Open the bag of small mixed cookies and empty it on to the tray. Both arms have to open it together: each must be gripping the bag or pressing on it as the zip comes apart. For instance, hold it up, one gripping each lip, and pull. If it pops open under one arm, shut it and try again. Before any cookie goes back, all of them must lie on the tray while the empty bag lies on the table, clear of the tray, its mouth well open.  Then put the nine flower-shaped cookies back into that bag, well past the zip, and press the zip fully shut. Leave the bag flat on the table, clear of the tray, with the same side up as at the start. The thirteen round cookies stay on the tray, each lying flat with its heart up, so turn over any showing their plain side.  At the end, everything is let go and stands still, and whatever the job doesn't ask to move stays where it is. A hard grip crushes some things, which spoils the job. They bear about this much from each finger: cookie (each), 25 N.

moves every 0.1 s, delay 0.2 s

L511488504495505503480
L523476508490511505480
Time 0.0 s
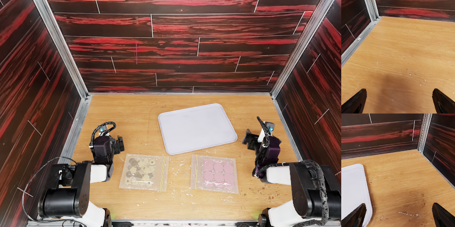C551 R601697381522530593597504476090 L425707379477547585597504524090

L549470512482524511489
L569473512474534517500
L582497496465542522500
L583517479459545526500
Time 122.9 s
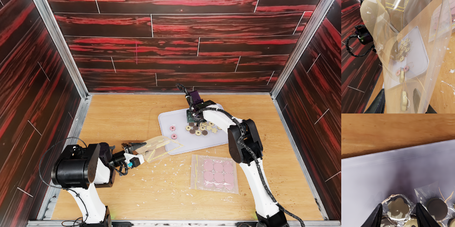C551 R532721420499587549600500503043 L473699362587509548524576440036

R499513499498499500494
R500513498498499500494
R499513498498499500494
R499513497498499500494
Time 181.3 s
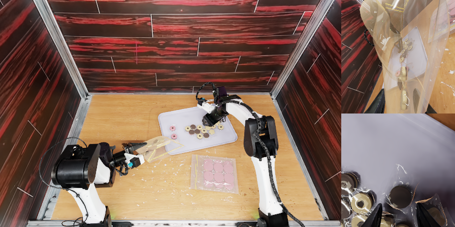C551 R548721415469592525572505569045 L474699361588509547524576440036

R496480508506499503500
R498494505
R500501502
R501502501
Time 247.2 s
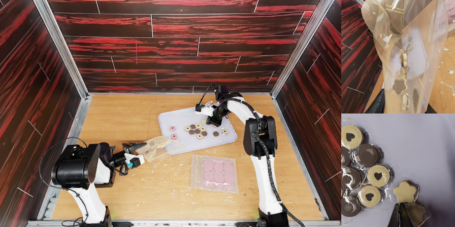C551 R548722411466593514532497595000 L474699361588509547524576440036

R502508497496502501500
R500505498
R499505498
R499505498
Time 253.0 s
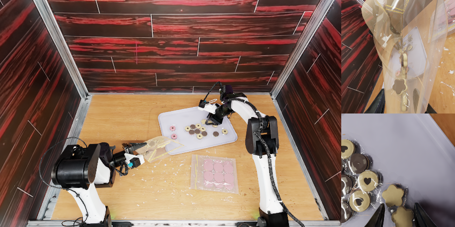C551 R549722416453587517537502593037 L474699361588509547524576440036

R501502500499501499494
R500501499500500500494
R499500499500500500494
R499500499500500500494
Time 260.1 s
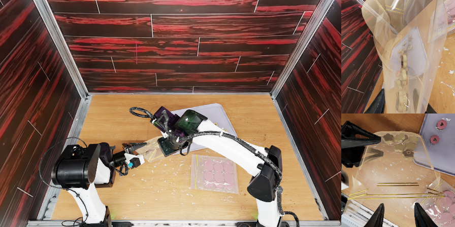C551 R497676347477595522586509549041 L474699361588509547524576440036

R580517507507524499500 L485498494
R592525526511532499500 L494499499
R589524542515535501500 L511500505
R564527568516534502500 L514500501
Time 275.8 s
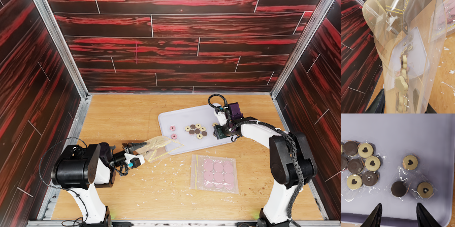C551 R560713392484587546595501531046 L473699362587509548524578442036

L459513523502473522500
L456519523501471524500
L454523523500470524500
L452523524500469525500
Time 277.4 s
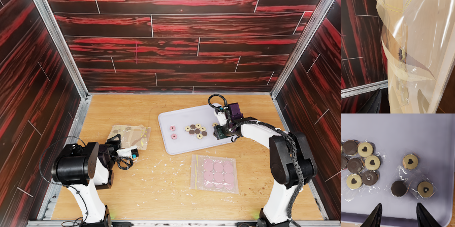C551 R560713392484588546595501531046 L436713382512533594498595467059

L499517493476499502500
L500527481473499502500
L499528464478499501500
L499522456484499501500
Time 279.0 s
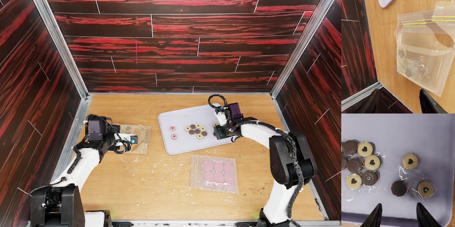C551 R560713392484588546595501531046 L441692379514571569494570429053

L528534496453496506490
L528536491454496508490
L525538483458497510490
L522538477461497512490
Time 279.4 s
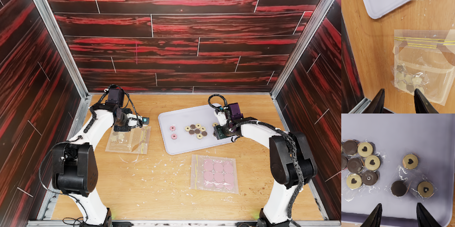C551 R560713392484588546595501531046 L451693390514589544493545411039

L512532472468497511490
L506524473474497510490
L499516475482497507490
L496509480487497505490
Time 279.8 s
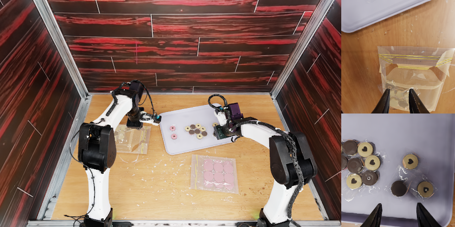C551 R560713392484588546595501531046 L461703391506599513490513401023

L496508484490498504492
L497507487492499504493
L498507490493499503495
L498507491493499503495
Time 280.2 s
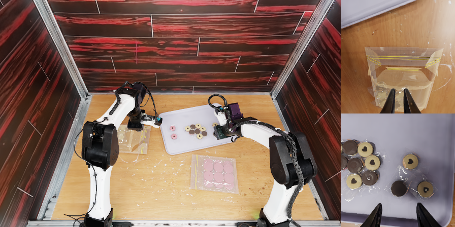C551 R560713392484588546595501531046 L461704388503600505492505400008

L499507492494499503500
L499506493495500502500
L500503495
L500500498
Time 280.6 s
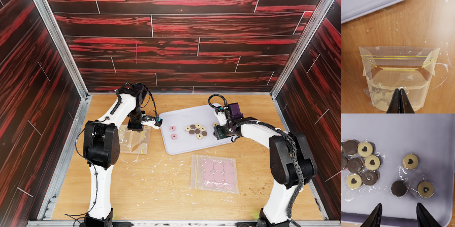C551 R560713392484588546595501531046 L461705387501600502493502400000

hold
hold
hold
hold
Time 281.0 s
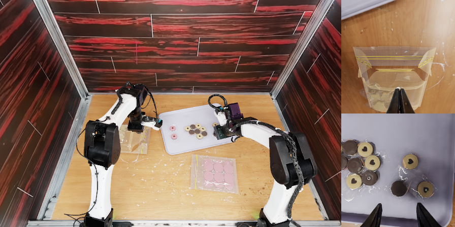C551 R560713392484588546595501531046 L461706385500600499493499400000

L504510505
L509519508501501500500
L511530508
L511536506
L508534504
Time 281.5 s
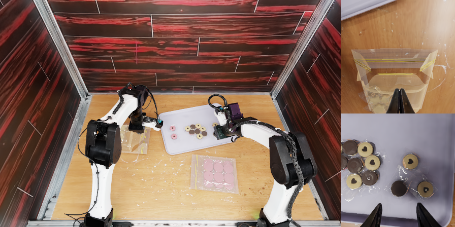C551 R560713392484588546595501531046 L462709386499600498492498400000

L507531504
L505524505
L505520504
L503516503
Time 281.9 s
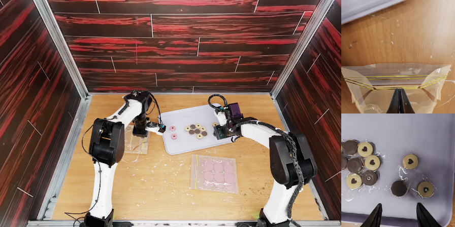C551 R560713392484588546595501531046 L464718386499600497491497400000

L502514503
L501512502
L500509501
L500494500
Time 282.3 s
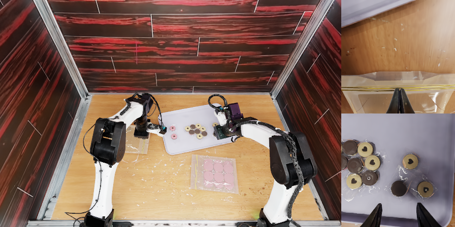C551 R560713392484588546595501531046 L465722387499600499492499400000

L500481499
L499459499
L498440499
L498450497
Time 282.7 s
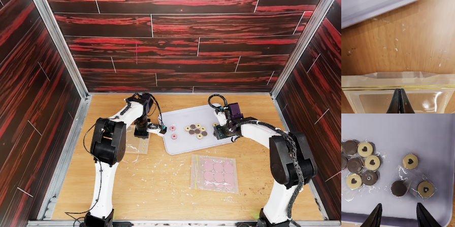C551 R560713392484588546595501531046 L465720387499600499492499400000

L496468492
L495485488
L496489491
L498489495
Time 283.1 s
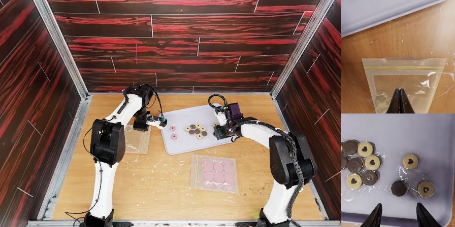C551 R560713392484588546595501531046 L465709389499600500492500400000

L498489497
L499489498
L499491499
L499495499
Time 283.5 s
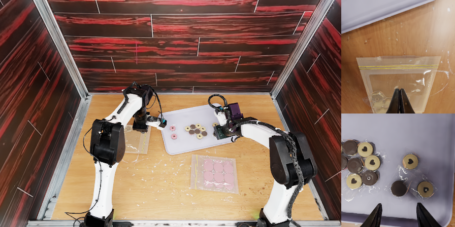C551 R560713392484588546595501531046 L465708387499600498492498400000

hold
L500503499
L501503499
L501502500
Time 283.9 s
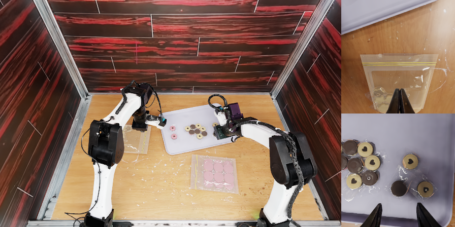C551 R560713392484588546595501531046 L465706387499600500492500400000

L501502500
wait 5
R498500504499501500495 L499489506503494498540
R496499507497502499495 L498476511507487496540
R492500515493505499494 L495466520515472490539
R487501523491508499494 L491458529522458485515
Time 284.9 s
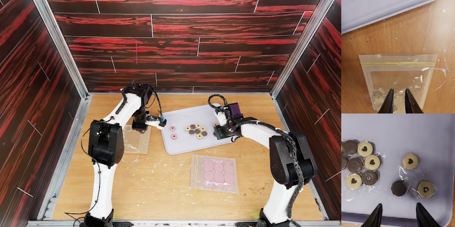C551 R560713391484588545595501531043 L465706387499600499493499400026

R484510523487509498494 L487462533527449480508
R485518515483510497494 L487471536529445476500
R487521509482511496494 L489484535528445471500
R489521506482512496494 L490488538529446468500
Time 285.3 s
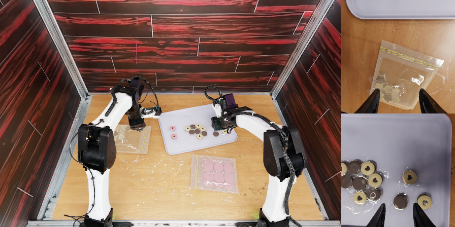C551 R557709400486589544597502526036 L462698390506599514523512403053

R491520501483511495494 L489482537531448464500
R492520499484510495494 L487472537533449462500
R495520495486508495494 L486466532534452459500
R497519493489506495494 L485462529535455457500
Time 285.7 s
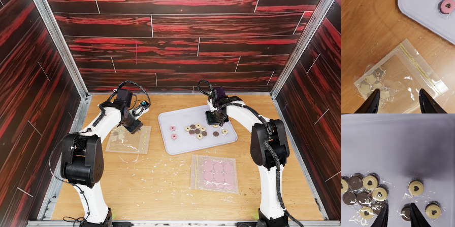C551 R551711406492594533599503515027 L456700392516590540576515437053

R500525491491504496494 L486466522533461457500
R500530492493503497494 L486467518532466459500
R500534495495502497494 L490467519528475467500
R500538496496501497494 L493466519525482475500
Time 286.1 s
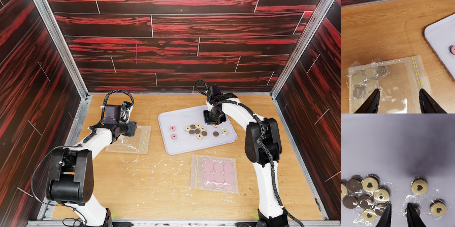C551 R550713406495596526600502509019 L451700392520572566597493478053

R499536497496500498494 L496464521521489484500
R498531498497500498495 L497467519517493490500
R498524499498500498495 L497470516513495494500
R498520499498500498495 L497475513511497497500
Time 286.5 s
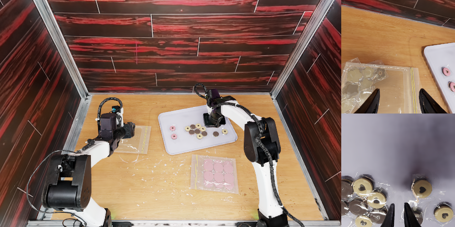C551 R551718405497597524600502508011 L449699393522560577596475492053

R491519498497499498495 L497478511509497498500
R484519497497499498500 L497480511509498498500
R479519496497499498500 L497482509508498499500
R476517497 L497486507506498500500
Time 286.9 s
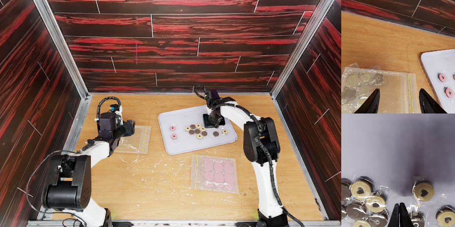C551 R551720405497597525600501508000 L450696394522555581595471493053

R477513498498499499500 L498491505504499500500
R479512499 L499495503
R480513497 L499499502
R479515496498500498500
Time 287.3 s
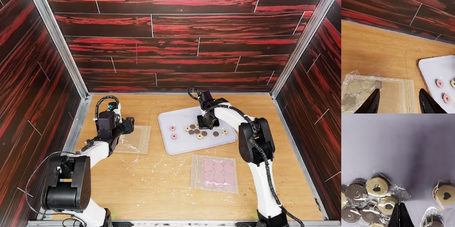C551 R544721404496597525599502510000 L449692396522549584595470493053

R479515495498500497500
R479515495498500497500
R479514497
R480514497499500498500
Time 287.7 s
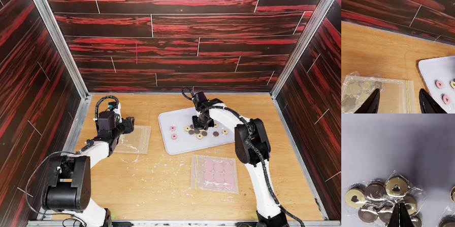C551 R536721404495597525599502511000 L449692397522548585595470492053

R481514497
R481514496
R480514497499500498500
R480515496499499497500
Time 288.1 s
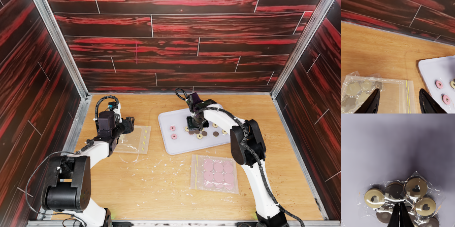C551 R530721403495596527599502512000 L449691397522548585595470492053

R480515495499499497500 L500502500
R479515497 L500503499
R486515497 L500503499
R494515498499501497500 L500502499
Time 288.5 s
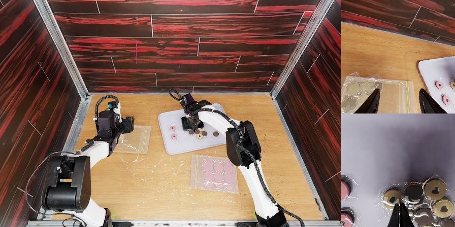C551 R524721403494596528599502514000 L449691397522548585595470493053

R501515497498501497500 L500503499
R503515498498501497500 L500502499
R502516498498501497500 L500502499
R502515498498501497500 L500502499
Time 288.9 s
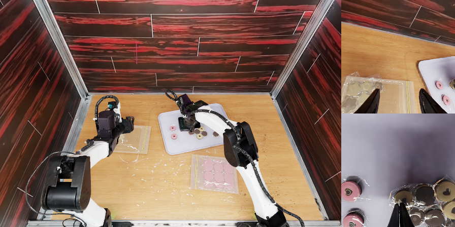C551 R520721403493595529599502514000 L449691397522548585595470493053

R502515498498501497500 L500502499
R501513498498500498500 L500502499
R501512498 L500502499
R501511498
R501511498
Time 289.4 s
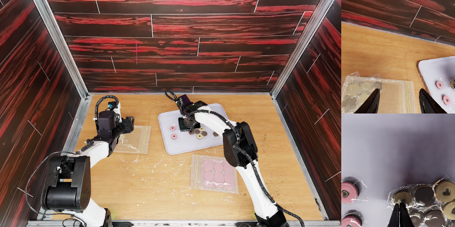C551 R520722403495596529599501513000 L449691397522548585595470493053

R501511497
R501511496497500499500
R501511496497500499500
R501511496
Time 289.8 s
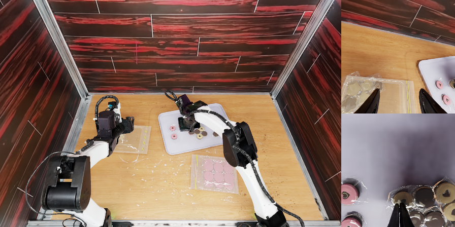C551 R520722403495595530599501513000 L449691397522549585595470493053

R501511496497500499500
R501511496497500499500
R502511496497500499500
R502511495497500499500
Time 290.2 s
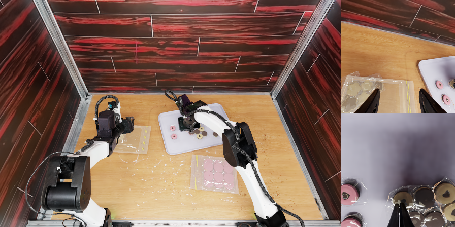C551 R520722403495595530599501513000 L449691397522549585595470493053

R502511495497500499500
R502496495497500499500
R502480494497500499500
R520473496496500499500
R537468498496500499500
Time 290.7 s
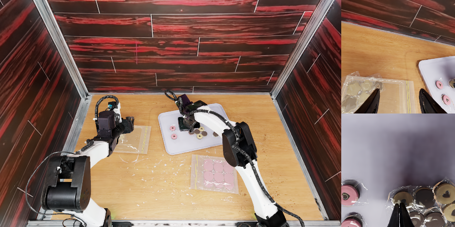C551 R520722404496595529599501513000 L449691397522549585595470493053

R555469502497500500500
R569469506498500501500
R568475507
R557478508502498504500
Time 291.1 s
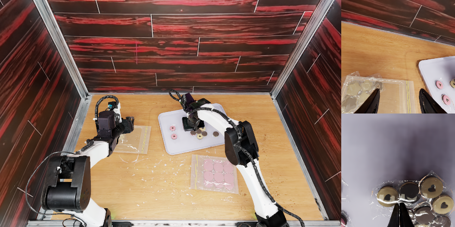C551 R530722402500597522599498512000 L449691397522549585595470493053

R528483507504496505500
R508487507506495505500
R497492506506495504500
R496497505505496503500
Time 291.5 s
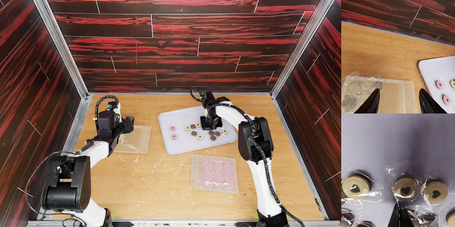C551 R549724403501599517600498507000 L449691397522549585595470493053

R497500505505497503500
R497502505504497503500
R496502505504497503500
R496502505503497503500
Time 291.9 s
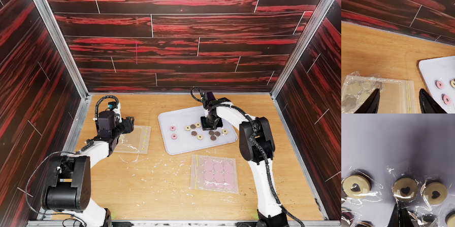C551 R549724403500598519600498509000 L449691397522549585595470493053

R497501505503497503500
R496501505503497503500
R497502505503497503500
R497501505503498503500
R497501505503498503500
R496502505503498503500
R497501505503498503500
R497501505503498503500
R497501505503498503500
R496501505503498503500
R496502505503498503500
R498491502501499501500
R499481500500500500500
R499470500
R499460500
